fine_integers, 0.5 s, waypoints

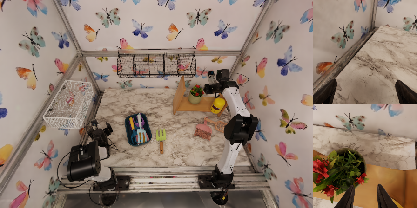R 541 -322 233, 64 9 -76, 15 -99 1, 35. L 325 425 101, 85 43 -30, 45 -89 2, 93. Camera -110 51 902, 62 -1 -79, -1 -100 0
54114,-32204,23300,-29021,-2180,-10690,3521,32539,42547,10107,-22712,-5607,-16739,9320

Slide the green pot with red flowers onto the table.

55988,-32073,24298,-28511,-2574,-11189,3598,32540,42546,10108,-22712,-5626,-16764,9320
